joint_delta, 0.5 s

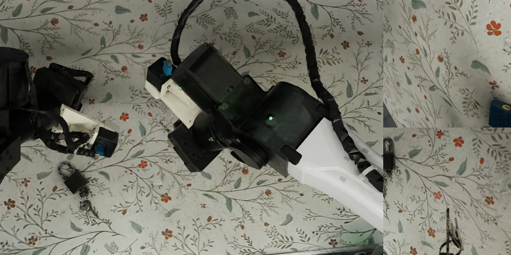R joints 43 97 79 -50 -17 10, 249 -1 138, 4 45 -89, 61 -72 -34, 1. L joints -17 85 53 -22 14 107, 345 155 104, 46 -40 -79, -62 49 -61, 58. Camera 164 8 760, 16 -4 -99, -9 -100 3

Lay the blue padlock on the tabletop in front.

R500500500500500500499 L533683716218417551501
